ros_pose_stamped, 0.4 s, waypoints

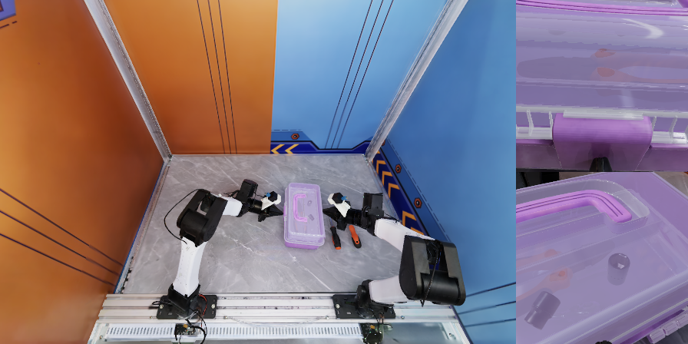R 322 -219 108, 49 74 -47, 84 -54 3, 0. L 342 -36 60, -11 -94 -33, -99 10 5, 0. Camera -126 57 880, 65 0 -76, 0 -100 0
right_pose: {position: {x: 0.3217, y: -0.2195, z: 0.1079}, orientation: {x: -0.747, y: -0.418, z: -0.459, w: 0.236}}
right_gripper: {position: 0.0000}
left_pose: {position: {x: 0.3416, y: -0.0364, z: 0.0603}, orientation: {x: 0.558, y: -0.594, z: 0.375, w: 0.441}}
left_gripper: {position: 0.0000}

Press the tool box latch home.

right_pose: {position: {x: 0.3051, y: -0.2380, z: 0.1051}, orientation: {x: -0.729, y: -0.434, z: -0.453, w: 0.273}}
right_gripper: {position: 0.0005}
left_pose: {position: {x: 0.3401, y: -0.0197, z: 0.0668}, orientation: {x: 0.550, y: -0.610, z: 0.380, w: 0.425}}
left_gripper: {position: 0.0003}
